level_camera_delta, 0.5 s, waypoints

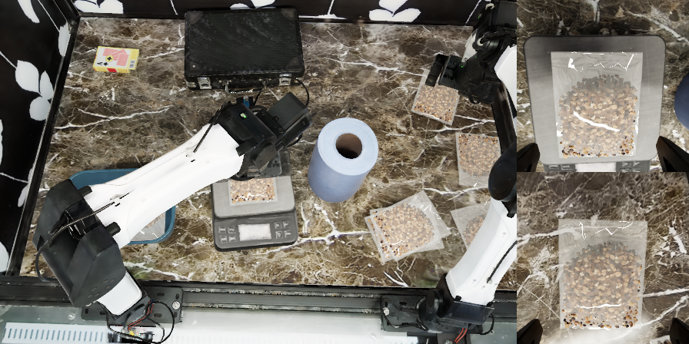R 455 735 482, 12 95 30, 93 0 -37, 93. L -10 687 268, -3 97 25, 99 0 11, 94. Camera 821, 1 94 35, 100 -1 0

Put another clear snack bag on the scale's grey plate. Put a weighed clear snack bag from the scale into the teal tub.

R504563525502501500501 L502562506502501498501
